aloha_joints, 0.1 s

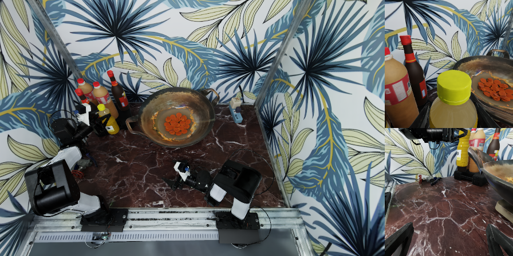R joints 54 101 12 87 -11 -1, 186 19 127, 40 91 -5, 92 -40 -1, 92. L joints 26 82 42 38 57 2, 402 344 268, 86 -51 -1, -51 -86 1, 51. Camera -128 -67 902, 59 -2 -81, 2 -100 4
[0.453, 1.437, 0.742, 0.666, 0.994, 0.035, 0.56, 0.940, 1.764, 0.202, 1.521, -0.190, -0.011, 0.99]

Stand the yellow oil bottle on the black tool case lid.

[0.384, 1.553, 0.836, 0.686, 0.791, 0.019, 0.11, 0.940, 1.772, 0.201, 1.561, -0.191, -0.009, 1.00]
